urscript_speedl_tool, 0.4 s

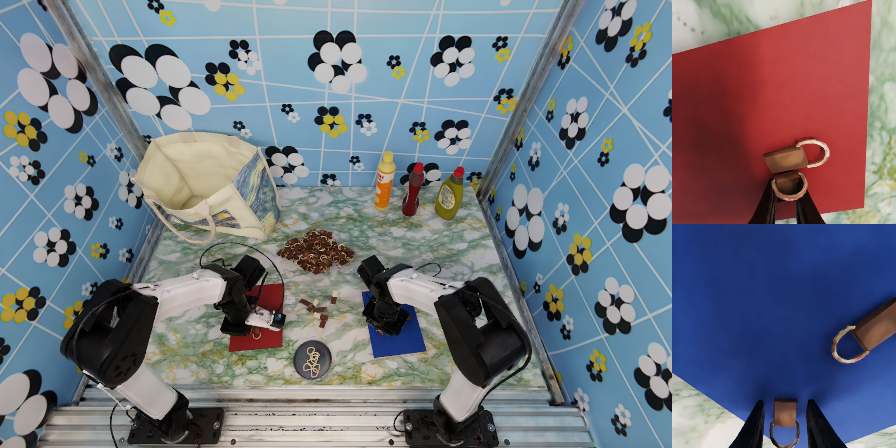R 116 869 351, 0 100 -1, 85 0 -53, 29. L -250 868 352, -1 100 -1, -13 -1 -99, 14. Camera 886, -1 77 63, 100 1 0

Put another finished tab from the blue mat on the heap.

speedl(in_tool([0.000, 0.000, 0.000, 0.01, 0.00, 0.02]), a=5) # right
rq_move(181) # right
speedl(in_tool([-0.002, 0.002, 0.000, -0.02, -0.01, 0.00]), a=5) # left
rq_move(228) # left
